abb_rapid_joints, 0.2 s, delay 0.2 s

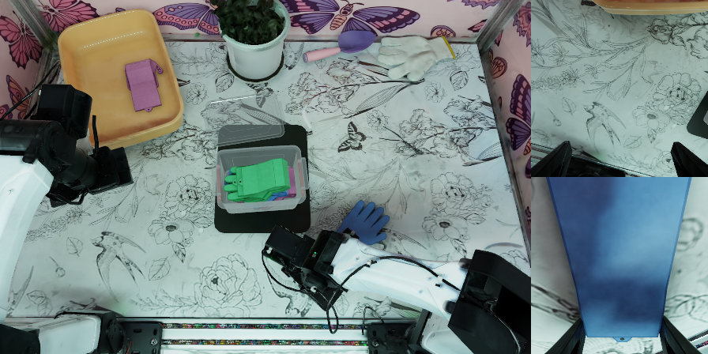R joints 61 92 47 -45 0 104, 115 -95 14, -1 -1 -100, -68 -73 1, 66. L joints -2 82 74 -74 -4 -22, 269 305 174, 15 5 -99, 34 -94 0, 91. Camera 5 5 864, 38 0 -93, 0 -100 1
T_ROB_R: MoveAbsJ [61.1,92.2,46.5,-45.3,0.1,103.8], vmax, fine, tool0;
T_ROB_R: g_MoveTo 65.7;
T_ROB_L: MoveAbsJ [-2.2,81.9,74.4,-74.3,-4.3,-22.0], vmax, fine, tool0;
T_ROB_L: g_MoveTo 91.4;

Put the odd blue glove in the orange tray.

T_ROB_R: MoveAbsJ [62.9,92.1,47.3,-44.8,0.3,106.4], vmax, fine, tool0;
T_ROB_R: g_MoveTo 86.1;
